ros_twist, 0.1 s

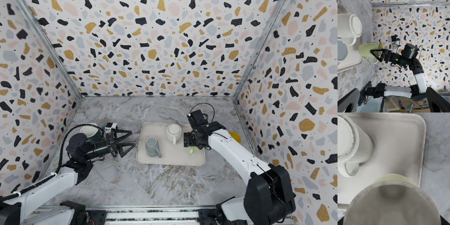R 308 -204 118, 34 1 -94, 1 -100 0, 81. L 262 93 226, 35 -94 -1, 3 0 100, 94. Camera -59 -55 792, 64 -2 -77, -1 -100 2

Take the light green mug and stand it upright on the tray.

right_twist: {linear: {x: 0.000, y: 0.000, z: 0.000}, angular: {x: -0.03, y: 0.05, z: 0.02}}
right_gripper: {position: 0.040}
left_twist: {linear: {x: 0.000, y: 0.000, z: 0.000}, angular: {x: 0.00, y: 0.00, z: 0.00}}
left_gripper: {position: 0.095}
